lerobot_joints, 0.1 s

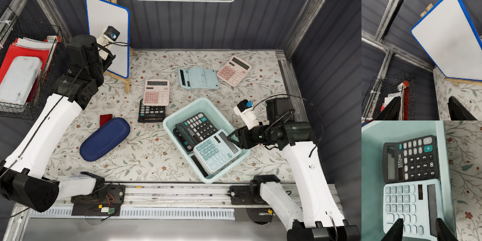R joints 3 50 49 -66 -33 -14, 173 -201 174, 28 56 -78, 48 -78 -39, 38. L joints -18 74 76 -21 -35 44, 403 279 365, 91 31 -28, -3 -63 -78, 58. Camera -126 -18 870, 46 1 -89, 1 -100 0
{"right_j1.pos": 2.8, "right_j2.pos": 49.8, "right_j3.pos": 49.3, "right_j4.pos": -66.2, "right_j5.pos": -32.6, "right_j6.pos": -14.4, "right_grip.pos": 43, "left_j1.pos": -17.8, "left_j2.pos": 73.7, "left_j3.pos": 76.1, "left_j4.pos": -21.0, "left_j5.pos": -35.1, "left_j6.pos": 44.0, "left_grip.pos": 65}

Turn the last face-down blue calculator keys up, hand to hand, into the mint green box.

{"right_j1.pos": -4.6, "right_j2.pos": 51.3, "right_j3.pos": 56.7, "right_j4.pos": -77.9, "right_j5.pos": -35.3, "right_j6.pos": -24.0, "right_grip.pos": 44, "left_j1.pos": -17.8, "left_j2.pos": 73.7, "left_j3.pos": 76.1, "left_j4.pos": -21.0, "left_j5.pos": -35.1, "left_j6.pos": 44.0, "left_grip.pos": 66}
